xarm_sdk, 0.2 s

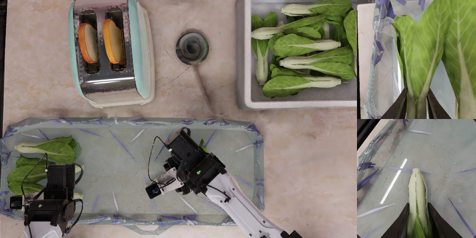R 243 59 17, -26 48 -84, 88 47 -1, 36. L 188 375 19, -3 41 -91, 100 -1 -3, 35. Camera 366 10 953, 4 3 -100, 0 -100 -3
right.set_servo_cartesian([243.3, 59.3, 17.0, -179.6, -32.9, 117.7])
right.set_gripper_position(326)
left.set_servo_cartesian([188.4, 374.6, 18.6, -177.9, -24.1, 88.6])
left.set_gripper_position(318)

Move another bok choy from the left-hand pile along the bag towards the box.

right.set_servo_cartesian([238.9, 49.6, 55.3, -176.3, -30.9, 115.4])
right.set_gripper_position(239)
left.set_servo_cartesian([179.5, 376.2, 60.8, -175.5, -24.4, 87.1])
left.set_gripper_position(237)
